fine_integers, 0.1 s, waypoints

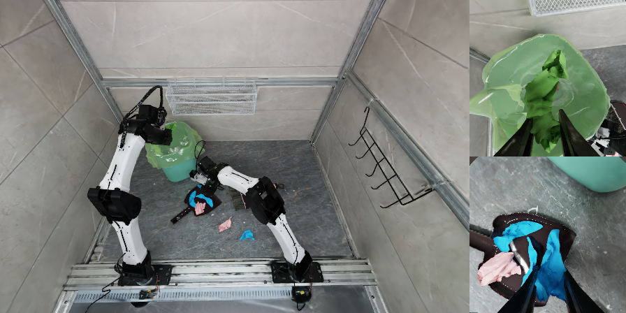R 368 82 45, 16 35 -93, 90 -44 -1, 34. L 496 253 291, 59 -5 -81, -10 -99 -1, 36. Camera -121 -51 902, 64 -1 -77, -1 -100 0
36812,8242,4488,-24533,-15235,-4743,3435,49575,25337,29105,29591,-1596,9681,3555

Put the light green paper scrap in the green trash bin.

37098,8465,3713,-24612,-15258,-4982,3256,50796,25621,27175,29611,-1478,9724,3376
